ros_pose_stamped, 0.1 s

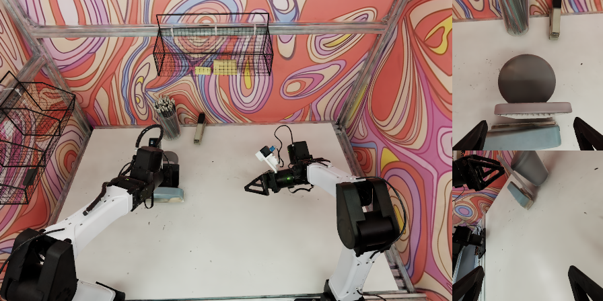R 353 -100 114, 3 91 -41, 62 -33 -71, 92. L 399 204 141, 73 -1 -68, -2 -100 -1, 92. Camera -103 -13 864, 63 0 -78, -1 -100 -1
right_pose: {position: {x: 0.3528, y: -0.0999, z: 0.1139}, orientation: {x: -0.794, y: -0.269, z: -0.191, w: 0.510}}
right_gripper: {position: 0.0919}
left_pose: {position: {x: 0.3988, y: 0.2039, z: 0.1415}, orientation: {x: -0.918, y: 0.013, z: -0.397, w: 0.001}}
left_gripper: {position: 0.0919}

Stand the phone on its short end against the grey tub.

right_pose: {position: {x: 0.3527, y: -0.0999, z: 0.1138}, orientation: {x: -0.794, y: -0.269, z: -0.190, w: 0.511}}
right_gripper: {position: 0.0924}
left_pose: {position: {x: 0.3631, y: 0.2051, z: 0.1782}, orientation: {x: -0.915, y: 0.006, z: -0.403, w: -0.002}}
left_gripper: {position: 0.0924}
